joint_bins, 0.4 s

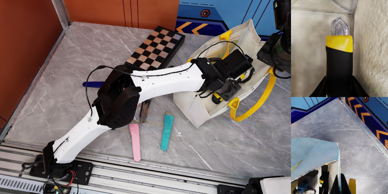R joints 13 82 91 -71 25 41, 330 -302 281, 53 -32 -79, -56 -83 -4, 4. L joints -59 141 129 -36 -10 -10, 353 -222 113, 49 -47 -73, -71 -70 -3, 39. Camera -120 3 687, 55 9 -83, 16 -99 0

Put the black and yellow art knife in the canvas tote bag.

128 128 128 128 128 128 0 128 127 127 128 128 127 0
